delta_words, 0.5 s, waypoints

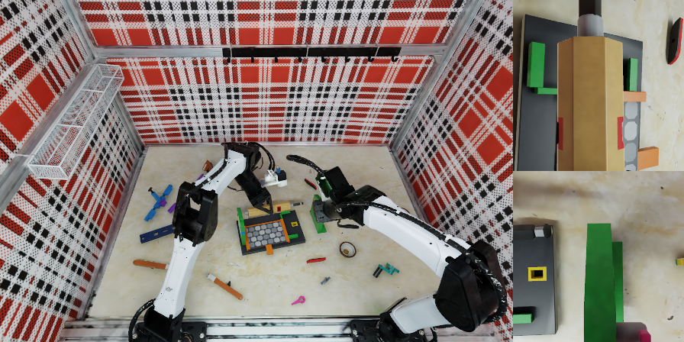R 213 739 444, -7 89 46, 98 -1 18, 12. L 41 789 485, 55 77 -34, 22 -52 -82, 30. Camera 886, 0 77 64, 100 0 0

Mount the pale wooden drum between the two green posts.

R left 18 away 5 tipaway 2 ccw 2 tipleft 1 close 12 L left 1 up 20 near 11 cw 1 tipright 4 close 30
